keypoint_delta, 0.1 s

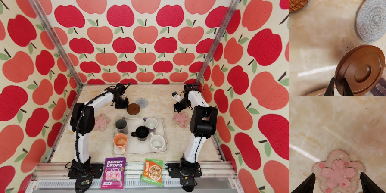R 275 789 530, -13 98 17, 84 2 55, 77. L -140 799 542, 33 93 14, 94 -33 0, 14. Camera 868, 0 77 64, 100 -1 0

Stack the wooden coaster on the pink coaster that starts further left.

R500500500496500498503500503 L481502529488504491514495493
